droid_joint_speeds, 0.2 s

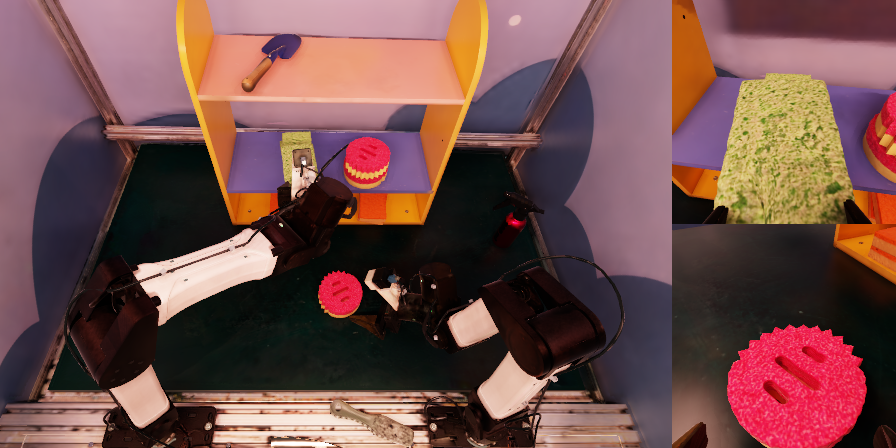R joints 21 98 16 48 -44 -24, 250 -88 47, 32 86 -40, 93 -36 -3, 97. L joints -48 101 78 -8 -53 -27, 410 45 249, 93 15 -33, 15 -99 0, 57. Camera -104 -4 857, 57 -2 -82, 0 -100 3

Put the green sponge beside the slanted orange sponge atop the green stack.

[0.17, 0.47, 0.15, 0.45, 0.14, 0.11, 0.00, 0.26, 0.29, 0.17, 0.35, 0.22, 0.26, 0.55]
